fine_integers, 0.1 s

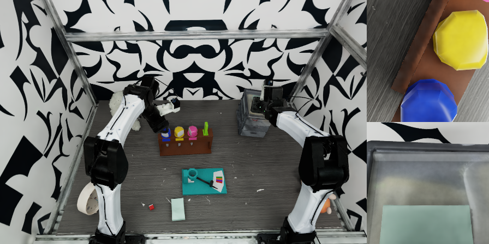R 555 -295 186, 81 -9 -58, -13 -99 -3, 50. L 423 150 186, 16 -31 -94, -89 -47 0, 59. Camera -124 68 889, 63 -1 -78, -1 -100 0
55526,-29546,18583,27568,-2011,14219,5037,42254,15018,18641,24981,-15076,4517,5915

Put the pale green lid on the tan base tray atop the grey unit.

55598,-29365,17930,27475,-1798,13960,4826,42229,15018,18645,24979,-15077,4501,5988
